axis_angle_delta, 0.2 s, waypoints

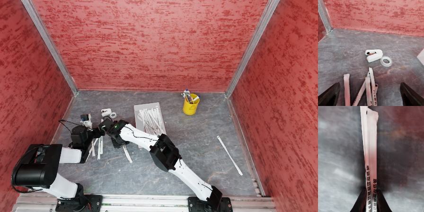R 310 151 15, 22 10 -97, 47 -88 1, 14. L 386 311 96, 94 2 -34, 4 -100 8, 89. Camera -121 -55 894, 63 0 -78, 1 -100 1

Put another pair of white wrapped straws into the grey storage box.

right position: -0.1 0.0 0.5; rotation: 0.47 -0.23 0.85 0.5; gripper: 1.3
left position: 0.0 0.0 0.0; gripper: 9.0
